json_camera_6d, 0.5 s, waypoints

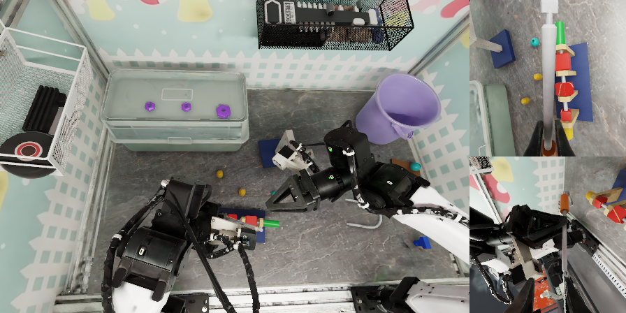R 84 105 496, -91 40 11, 29 42 86, 28. L -32 145 544, 42 7 91, -17 99 1, 7. Camera 750, 7 -40 -91
{"right": {"position": [0.084, 0.105, 0.496], "rotation": [-0.299, -0.814, 0.497, 0.292, 0.418, 0.860], "gripper": 0.028}, "left": {"position": [-0.032, 0.145, 0.544], "rotation": [0.892, 0.158, -0.424, -0.171, 0.985, 0.008], "gripper": 0.007}}

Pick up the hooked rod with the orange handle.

{"right": {"position": [0.078, 0.112, 0.510], "rotation": [-0.316, -0.778, 0.544, 0.308, 0.458, 0.834], "gripper": 0.028}, "left": {"position": [-0.011, 0.122, 0.527], "rotation": [0.862, 0.232, -0.451, -0.189, 0.972, 0.139], "gripper": 0.000}}
